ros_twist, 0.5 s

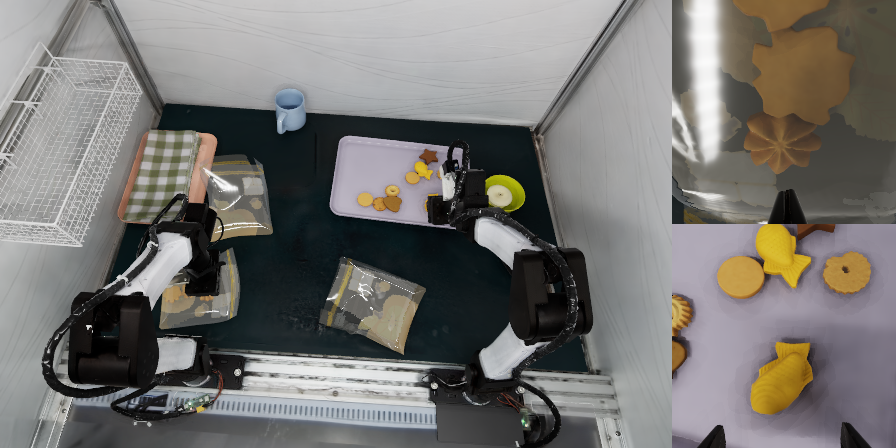R 426 -240 67, 62 12 -78, 18 -98 -1, 58. L 183 303 41, -4 0 -100, 99 13 -4, 0. Camera -117 14 961, 47 1 -88, 6 -100 2

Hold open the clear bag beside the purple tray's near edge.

right_twist: {linear: {x: 0.000, y: 0.000, z: 0.000}, angular: {x: 0.00, y: 0.00, z: 0.00}}
right_gripper: {position: 0.059}
left_twist: {linear: {x: 0.004, y: 0.000, z: 0.153}, angular: {x: 0.01, y: 0.00, z: 0.01}}
left_gripper: {position: 0.034}
